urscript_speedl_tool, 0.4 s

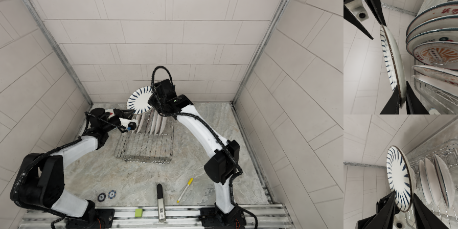R -93 511 513, -50 59 63, 67 73 -15, 33. L -211 576 505, 66 15 73, 4 97 -23, 9. Camera 806, 1 76 65, 100 -1 0

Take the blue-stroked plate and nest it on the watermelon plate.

speedl(in_tool([0.004, -0.006, -0.094, -0.03, 0.02, -0.04]), a=5) # right
rq_move(142) # right
speedl(in_tool([-0.002, 0.002, 0.000, -0.01, 0.00, -0.01]), a=5) # left
rq_move(255) # left
